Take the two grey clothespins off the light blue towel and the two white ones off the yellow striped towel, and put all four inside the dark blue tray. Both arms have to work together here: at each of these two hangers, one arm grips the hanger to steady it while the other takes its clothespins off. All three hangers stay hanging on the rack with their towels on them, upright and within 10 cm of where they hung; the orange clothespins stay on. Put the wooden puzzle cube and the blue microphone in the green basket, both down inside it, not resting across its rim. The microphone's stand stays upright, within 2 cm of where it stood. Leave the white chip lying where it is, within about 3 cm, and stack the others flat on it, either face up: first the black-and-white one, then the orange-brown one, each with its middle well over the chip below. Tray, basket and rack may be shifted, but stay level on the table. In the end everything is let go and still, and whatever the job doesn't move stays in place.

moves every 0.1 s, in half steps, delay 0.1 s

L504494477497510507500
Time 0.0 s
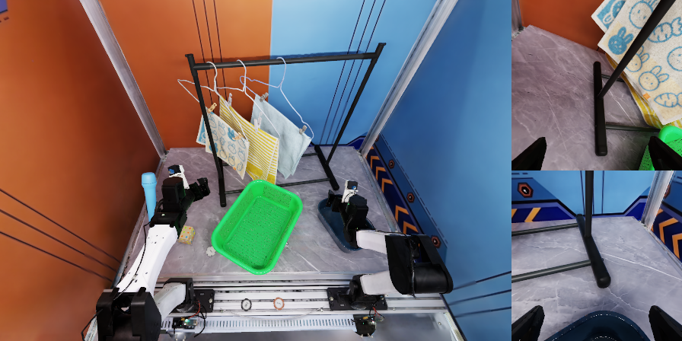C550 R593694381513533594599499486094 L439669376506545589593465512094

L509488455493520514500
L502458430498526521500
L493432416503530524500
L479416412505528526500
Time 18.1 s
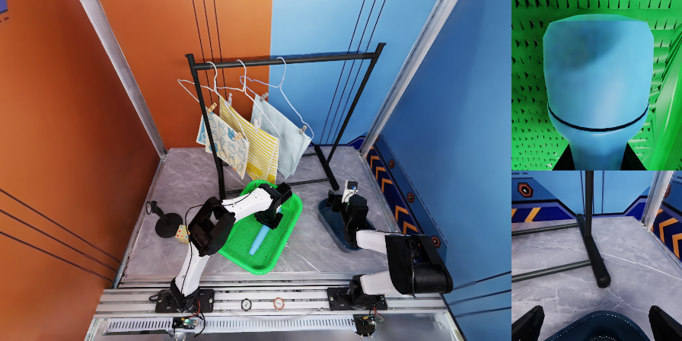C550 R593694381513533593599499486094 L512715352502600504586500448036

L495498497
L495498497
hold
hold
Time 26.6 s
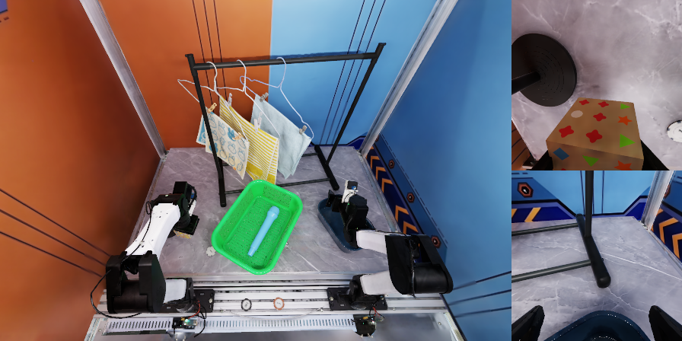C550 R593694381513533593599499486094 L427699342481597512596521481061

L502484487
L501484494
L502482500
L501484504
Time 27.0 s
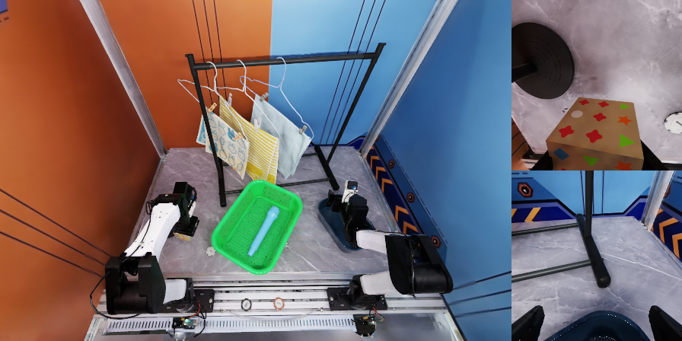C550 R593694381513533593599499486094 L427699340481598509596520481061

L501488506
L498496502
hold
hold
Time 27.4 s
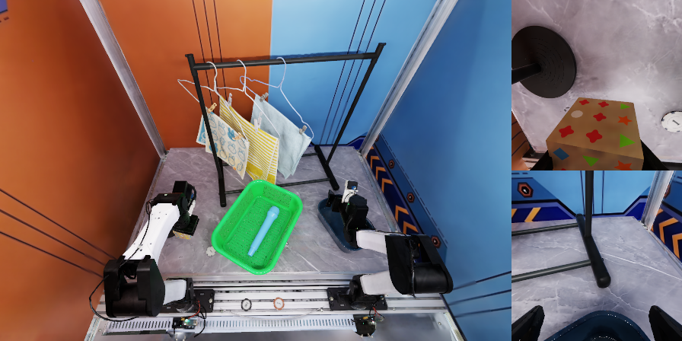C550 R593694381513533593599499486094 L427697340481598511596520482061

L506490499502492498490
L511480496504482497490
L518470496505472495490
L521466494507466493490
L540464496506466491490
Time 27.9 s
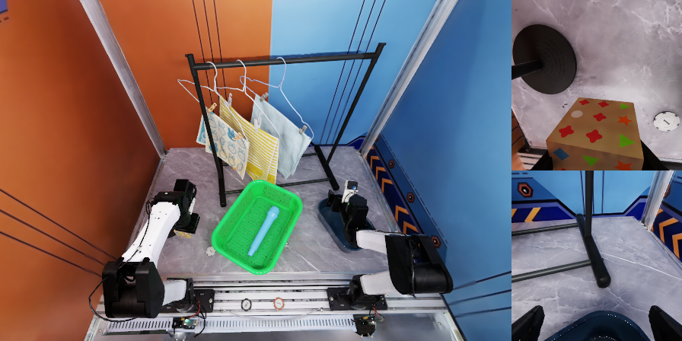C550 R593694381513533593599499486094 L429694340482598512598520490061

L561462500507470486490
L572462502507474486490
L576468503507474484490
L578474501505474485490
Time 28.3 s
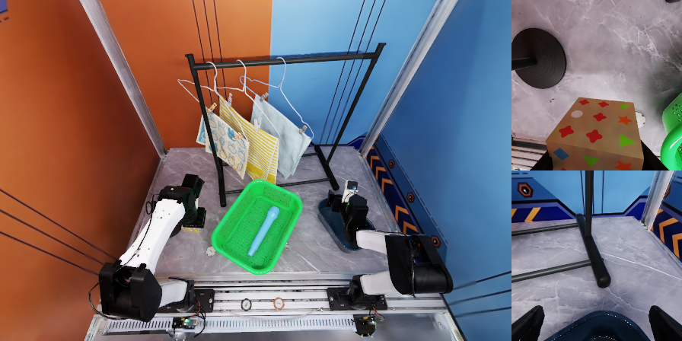C550 R593694381513533593599499486094 L439687341485598516599515502061

L576482501504476487490
L580490504502476487490
L583496506502474487490
L581500508502474487490
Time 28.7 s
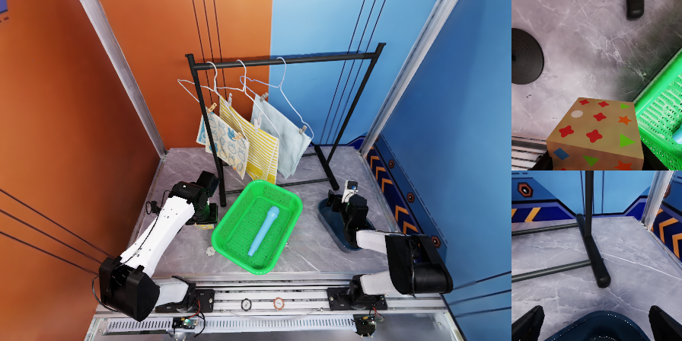C550 R593694381513533593599499486094 L452682342490597520599508510061

L584508510504472489490
L584516512504472489490
L584522514504472491490
L581532519506468491490
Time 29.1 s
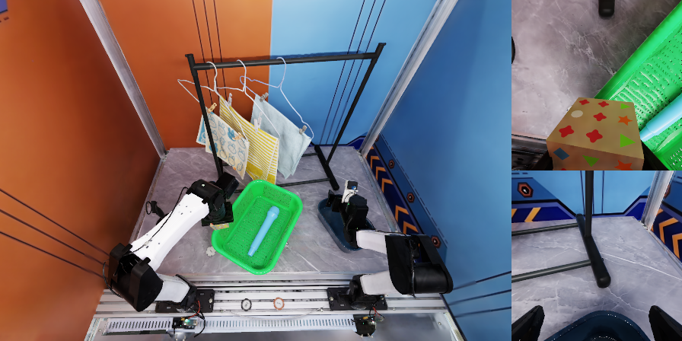C550 R593694381513533593599499486094 L466682342493598520598503518061

L580542521509466492490
L574548522509466492490
L561564520505466497490
L548576517504464499490
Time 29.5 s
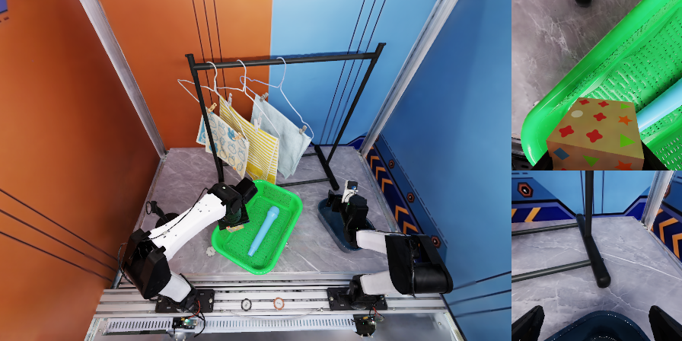C550 R593694381513533593599499486094 L479688342495598521595498530061

L533578514503468504490
L516578511501472504490
L504574511501474506490
L496556511501480506490
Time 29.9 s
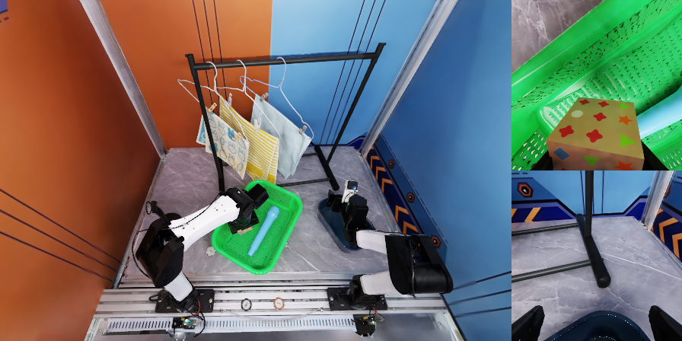C550 R593694381513533593599499486094 L485697344494598520590497543061

L493554507501488506490
L491552506501492506490
L488556502501496506490
L488554502500498508490
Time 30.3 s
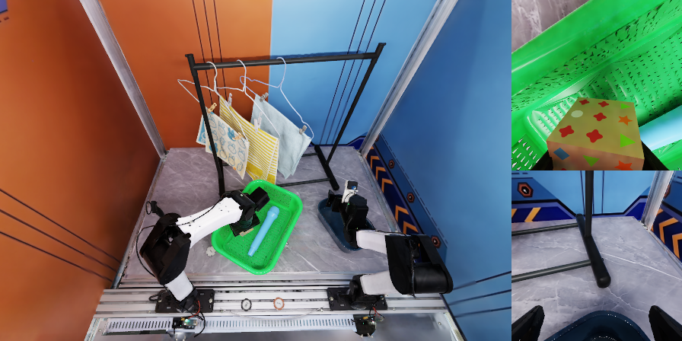C550 R593694381513533593599499486094 L486703344493598521587496548061

L488548500498498509490
L488542500498500509490
L485542497498500509490
L483542495498500511490
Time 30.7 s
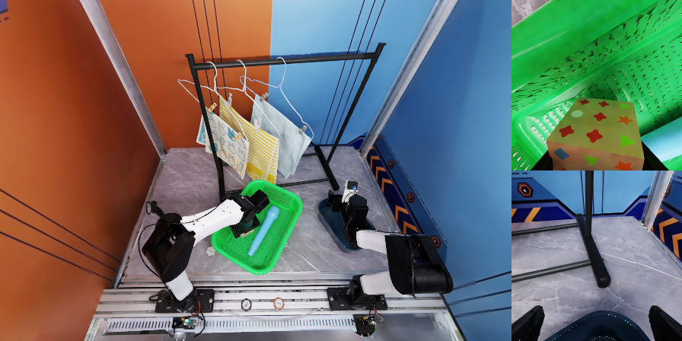C550 R593694381513533593599499486094 L486706345493598521587496549061

L483542495496500511490
L483536497496500511490
L483532497498500509490
L483528495498500509490
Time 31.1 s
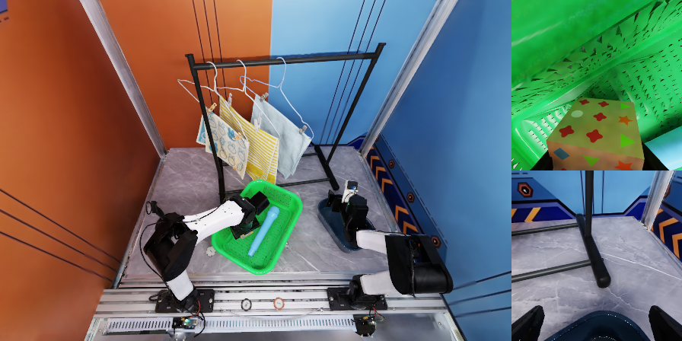C550 R593694381513533593599499486094 L486709344493598520587497549061

L483526495498500509490
L485522495498500509490
L485522497498500509490
L485520497498500509490
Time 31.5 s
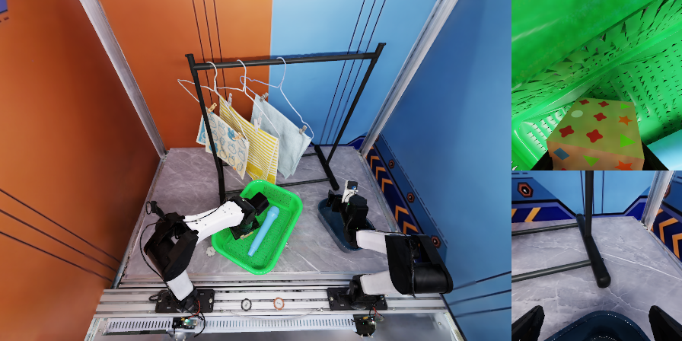C550 R593694381513533593599499486094 L485710344492598520587497549061

L489514498497500507490
L491514498497500507490
L491512496497500507490
L491510494
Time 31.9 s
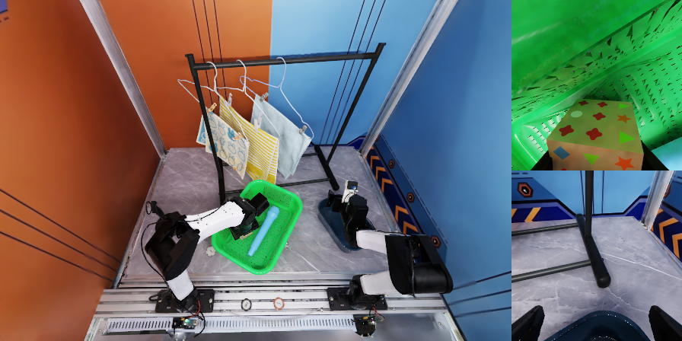C550 R593694381513533593599499486094 L485711345490597521587498549060

L494506489
L496502491
L498500490
L498500490
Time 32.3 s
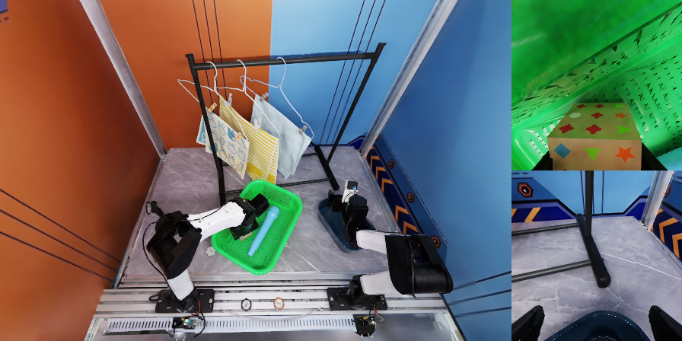C550 R593694381513533593599499486094 L484712345488597521587500549059

L498500490
L498500490
L498500492
L498500492
L501500496
hold
L504500501
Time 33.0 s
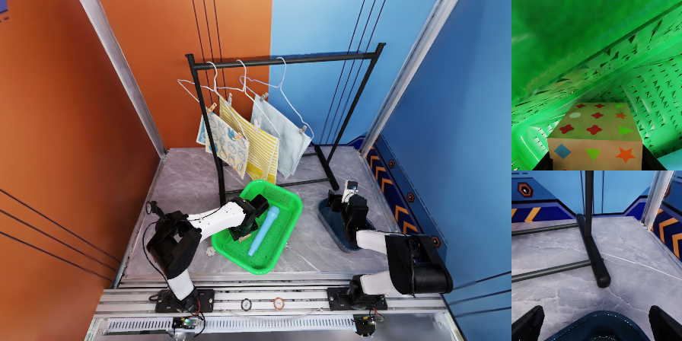C550 R593694381513533593599499486094 L483712344488597519587502549059

L504500501
L503498504
L503498504
L503498504
L503498504
L503498504
L503498504
L503500504502500498521
L503498504502500498521
L501498504504500499514
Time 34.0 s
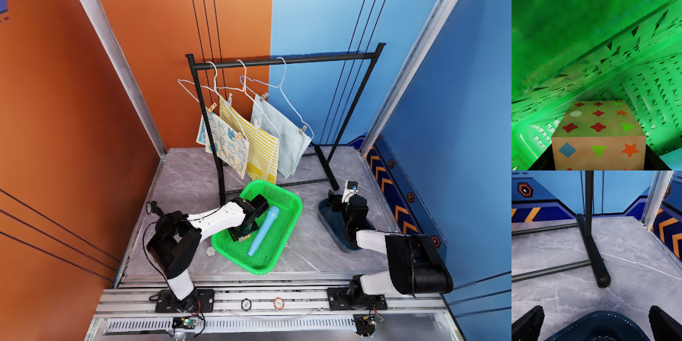C550 R593694381513533593599499486094 L484712343488598517587502549071

L502496508
L502496508
L502496508
L496474503502500502500
L491452498501500504500
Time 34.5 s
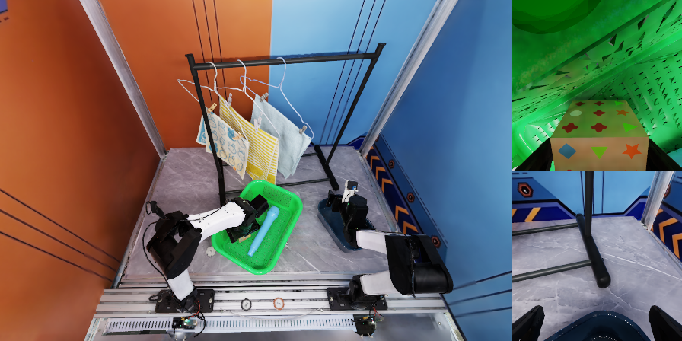C550 R593694381513533593599499486094 L484713343488598517587502549078

L496428501500506502500
L506410509504510499500
L504414509505526497500
L495426503506538499500
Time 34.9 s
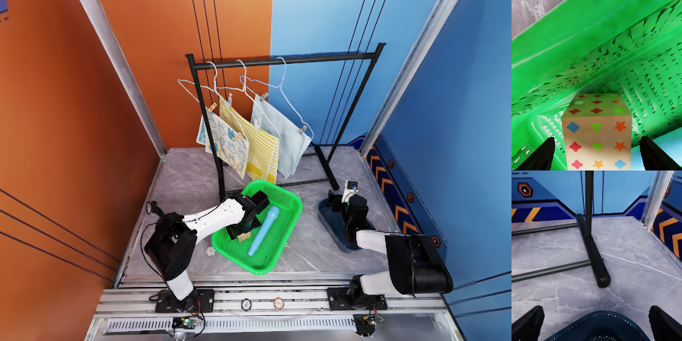C550 R593694381513533593599499486094 L484705344489598518588501547078

L479438498504548499500
L474442501504552499500
L466448505504554499495
L461456500504558499495
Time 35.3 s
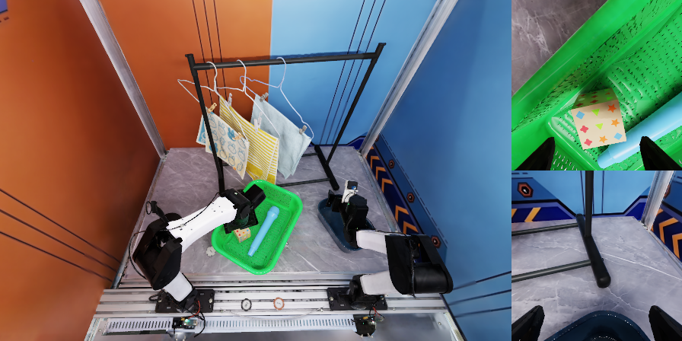C550 R593694381513533593599499486094 L482696345494597523596499528077

L456468496502560500493
L455474497502560500494
L457480498504560499493
L459486498506562499493
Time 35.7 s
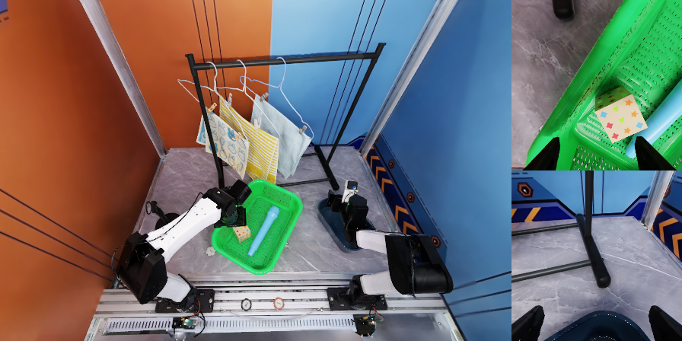C550 R593694381513533593599499486094 L474692345500597525600499503068

L463494497508562498493
L468496502509562496493
L475500507511562494493
L482502510513560493493
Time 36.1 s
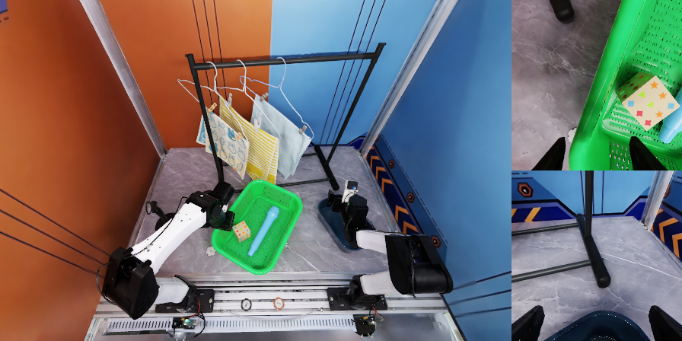C550 R593694381513533593599499486094 L465692344504597525598501478058

L493504514515556493494
L502504518516550491500
L510518520515536491500
L514530520515524491500
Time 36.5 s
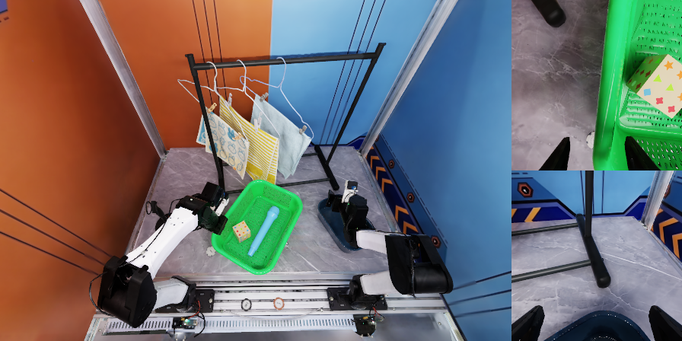C550 R593694381513533593599499486094 L460696344510596525590502457051

L515542513509516492500
L512546510507510493500
L513526514507506493500
L514510518507504493500
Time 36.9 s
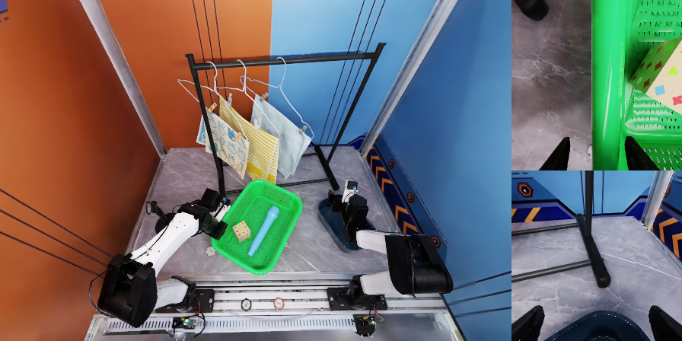C550 R593694381513533593599499486094 L460704342512597523587502450051

L514494522508502490500
L514492520508502490495
L513492516507502493495
L511494512505502493493
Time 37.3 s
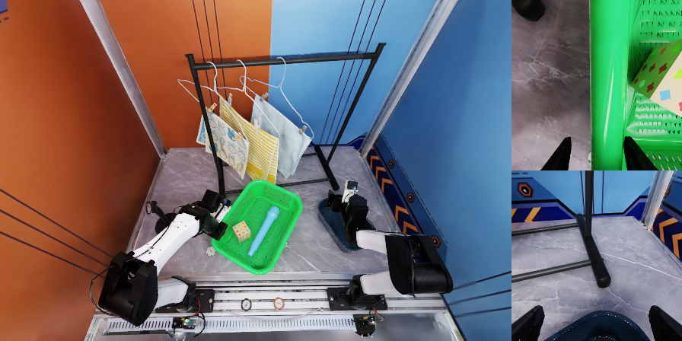C550 R593694381513533593599499486094 L460705343513596525586502450048

L508494511505502495493
L507496507503500495493
L503496505502500498493
L501498504502500500493
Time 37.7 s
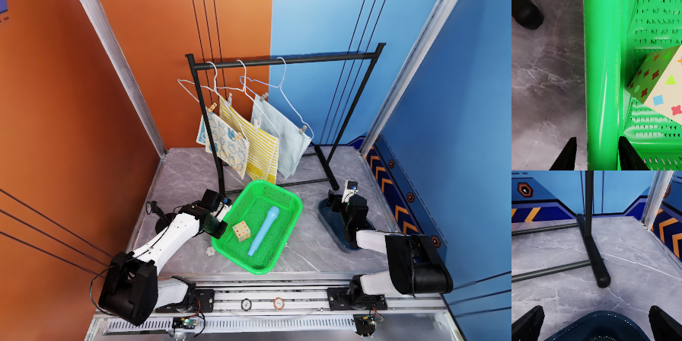C550 R593694381513533593599499486094 L461705344515595526586500449038

L499498504502498500493
L499498504502498502493
L496498503500498502493
L496500501500498502493
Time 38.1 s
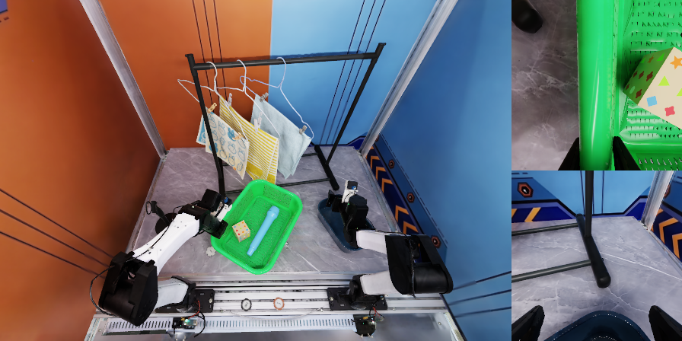C550 R593694381513533593599499486094 L462705344517595526586499449028

L498500498500500502493
L496500499500500502493
L496500499500500502495
L496500499500500502495
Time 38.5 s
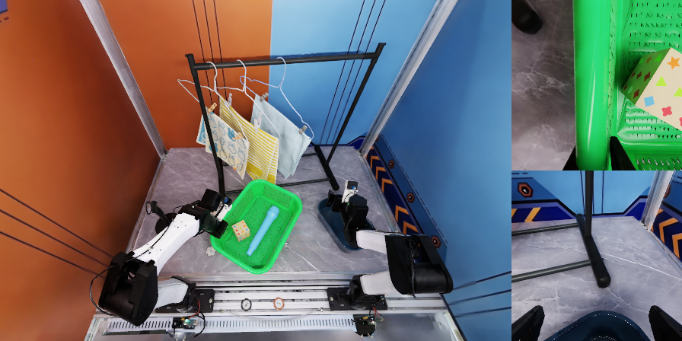C550 R593694381513533593599499486094 L462705344517595526586499448024

L511500504500496502506
L526500507
L535498509
L537500513
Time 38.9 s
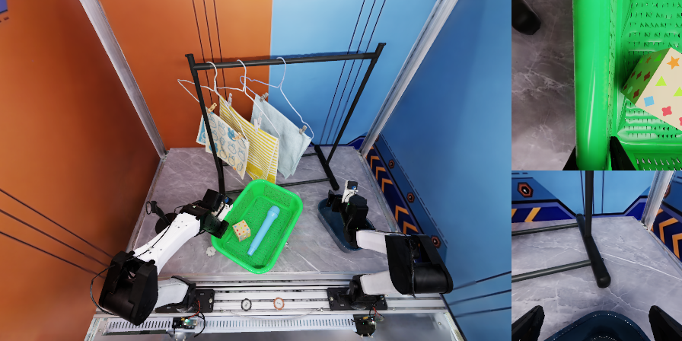C550 R593694381513533593599499486094 L464705344517595526586499449024

L531500512
L520500510
L516500509
L516500509
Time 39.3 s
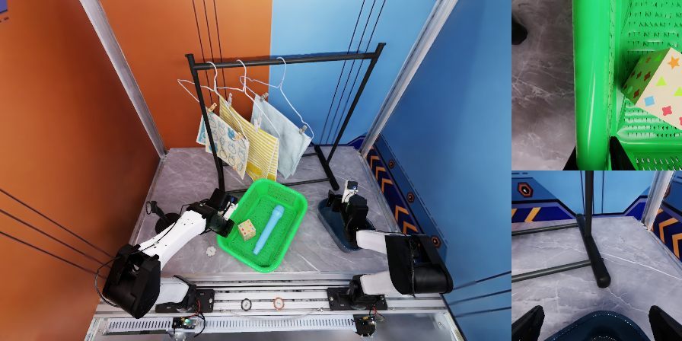C550 R593694381513533593599499486094 L468705345517595525586498449023

L518500511
L521500512503500504500
L521500512
L514502511
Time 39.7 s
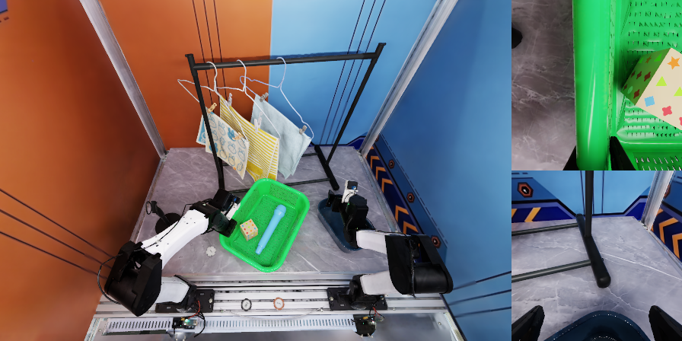C550 R593694381513533593599499486094 L471705345517595525586498450023

L510502508
L506502509
L504502509
L504502509
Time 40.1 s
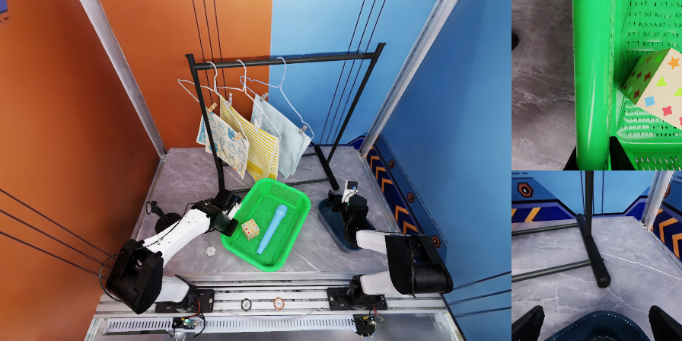C550 R593694381513533593599499486094 L472705345517595525586498450023

L504502509
L502502508
L499502506
L497502505
L497502505
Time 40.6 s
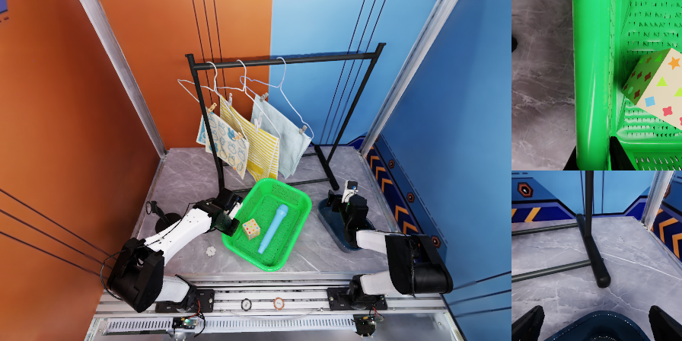C550 R593694381513533593599499486094 L473704346517595525586498449023

L497502505
L495502505
L495502503
L495502503
L495500503
L495500503
L495500503
L495502503500500502539
L495500503500500502539
L505498493497502496523
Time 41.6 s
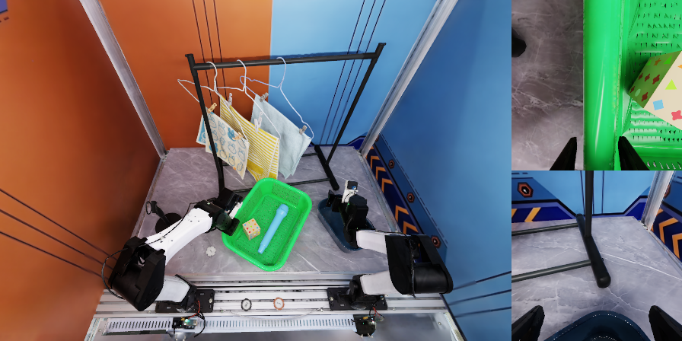C550 R593694381513533593599499486094 L471705348512595528587504451050

L515496483494506489500
L517496482494506489500
L515496483494504489500
L510476478490504492500
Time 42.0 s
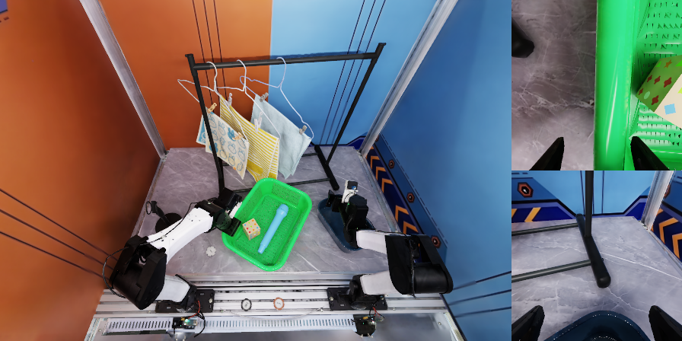C550 R593694381513533593599499486094 L471705348511595529587505451062

L503456475489504494500
L494438481490498500500
L491424494496494503500
L505432473500500508500
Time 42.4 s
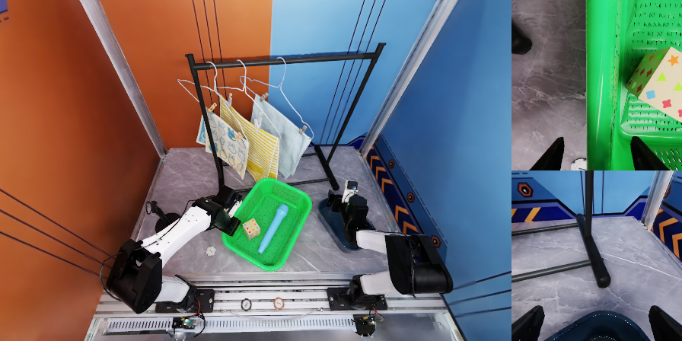C550 R593694381513533593599499486094 L471699347513595527586502450062

L520444447501506514500
L526460436501510516500
L525472430501512514500
L519482429502510510500
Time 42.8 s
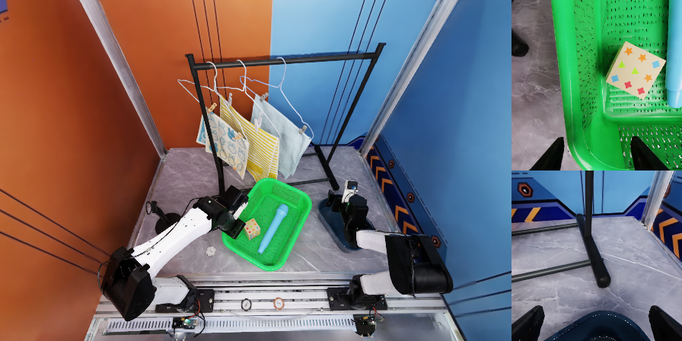C550 R593694381513533593599499486094 L477691339512596527582506443062

L519486423502510508500
L511492443501506506500
L504506440499506506500
L503514434499506504500
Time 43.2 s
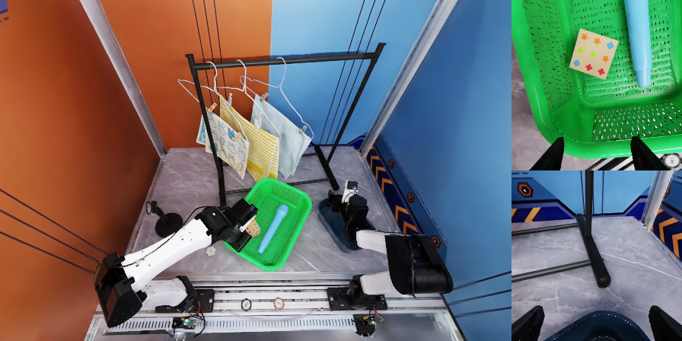C550 R593694381513533593599499486094 L482688329514595528575508435062

L510516418499514504500
L507510442500508502500
L504514446500506500500
L502520440500508500500
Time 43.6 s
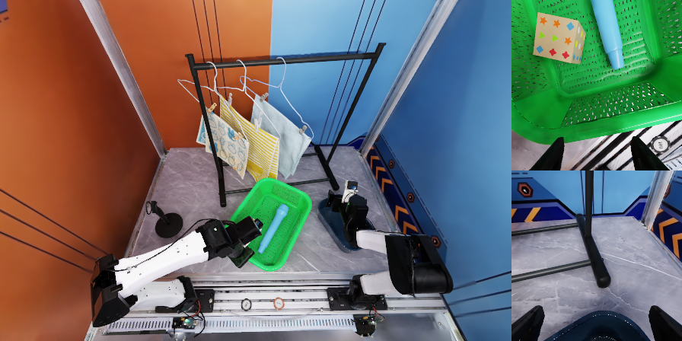C550 R593694381513533593599499486094 L485690317517595526568508427062

L507524423502516498500
L508516445501510496500
L509520451501508494500
L510524449500508492500
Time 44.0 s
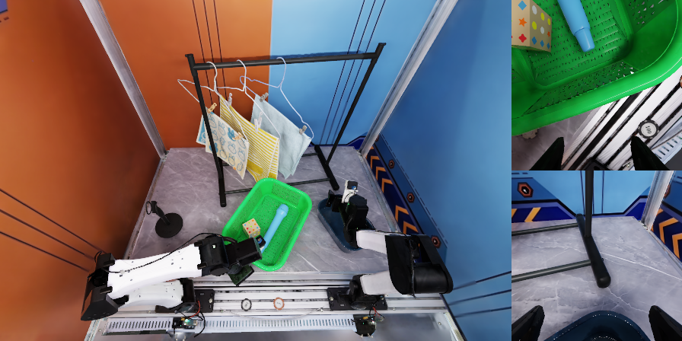C550 R593694381513533593599499486094 L486693306520595523560507420062

L512534428500516490500
L510524447500510492500
L507524454500510490500
L508526456502510489500
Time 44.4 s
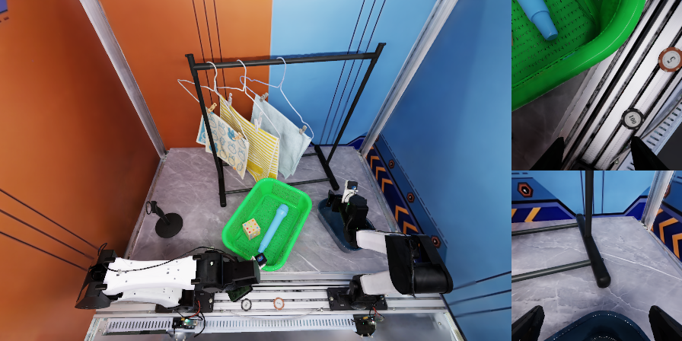C550 R593694381513533593599499486094 L487697295526595519550504414062

L502532449500514490500
L503530453500512492500
L507518472500504492500
L506516480501502494500
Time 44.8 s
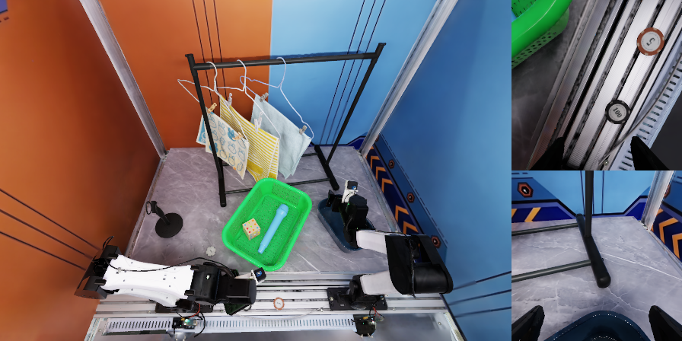C550 R593694381513533593599499486094 L486702286530594515541502409062

L503514483501502494500
L499514484501502496500
L497512486503502495500
L500512490503500495500
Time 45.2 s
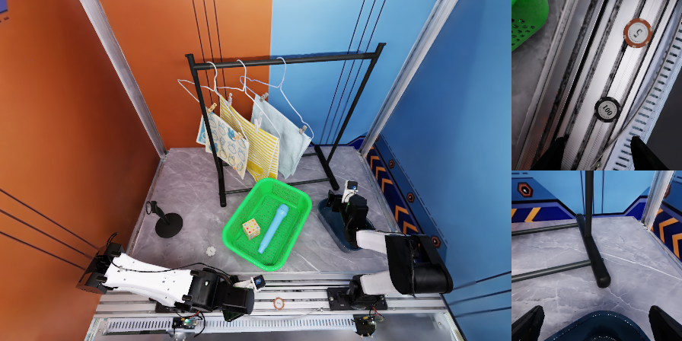C550 R593694381513533593599499486094 L486705283533594513537500407062

L498512492504500497500
L498512492502500498500
L498510492502502498500
L499508496
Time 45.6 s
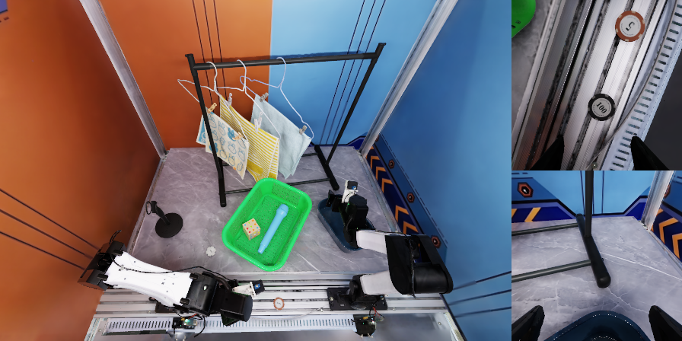C550 R593694381513533593599499486094 L485706280534593512534500406062

L502504500
L503502504
L503502504
L501502504
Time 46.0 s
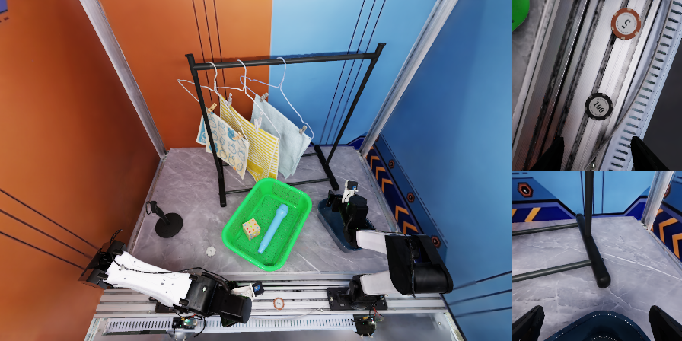C550 R593694381513533593599499486094 L485707280535593512533500405062

L501504504
L501504504
L500502502
L500502502
hold
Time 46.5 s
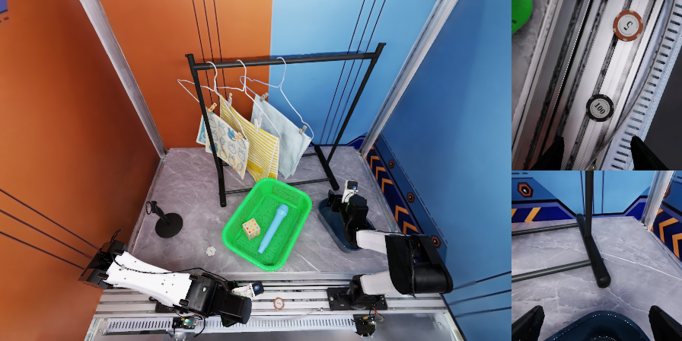C550 R593694381513533593599499486094 L486707280535593513534500406062

hold
L508514500500500498500
L518526498499500496500
L520536500
